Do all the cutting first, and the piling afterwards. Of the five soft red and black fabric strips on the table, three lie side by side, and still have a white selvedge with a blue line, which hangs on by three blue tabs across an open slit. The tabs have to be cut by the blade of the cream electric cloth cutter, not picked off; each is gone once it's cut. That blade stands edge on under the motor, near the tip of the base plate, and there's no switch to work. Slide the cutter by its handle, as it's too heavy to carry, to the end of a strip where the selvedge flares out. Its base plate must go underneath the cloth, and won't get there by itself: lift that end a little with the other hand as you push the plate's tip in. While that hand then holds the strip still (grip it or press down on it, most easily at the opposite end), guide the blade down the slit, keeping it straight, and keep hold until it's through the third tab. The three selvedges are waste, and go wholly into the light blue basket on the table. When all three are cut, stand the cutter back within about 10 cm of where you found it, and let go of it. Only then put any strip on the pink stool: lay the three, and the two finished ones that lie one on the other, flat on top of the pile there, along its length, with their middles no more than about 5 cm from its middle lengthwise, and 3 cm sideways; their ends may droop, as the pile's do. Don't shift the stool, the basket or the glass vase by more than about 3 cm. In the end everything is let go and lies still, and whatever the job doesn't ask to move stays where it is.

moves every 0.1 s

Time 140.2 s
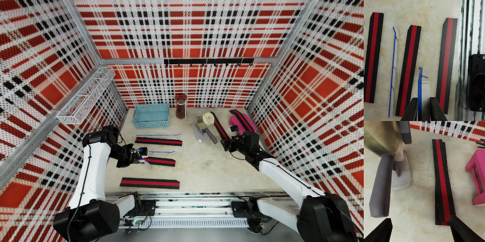C551 R571670348476561575595500530076 L441653309541591507504506400015

R527520503494503498500 L505472508497495493490
R511513500496499499500 L506485500496496494490
R500505499499497499500 L505495493494498495490
R498503498 L504497494495498496490
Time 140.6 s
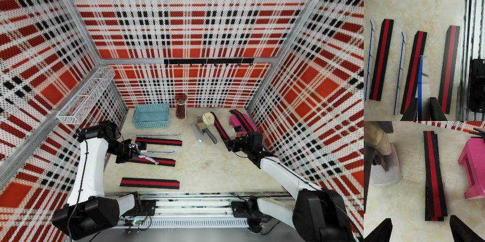C551 R577673348478564574596501527076 L442648311544589509507506400015

R498504498 L503497495496499497490
R498504498 L502498496496499497490
R499504499 L502498496496499498490
R500503499 L502498495496499498490
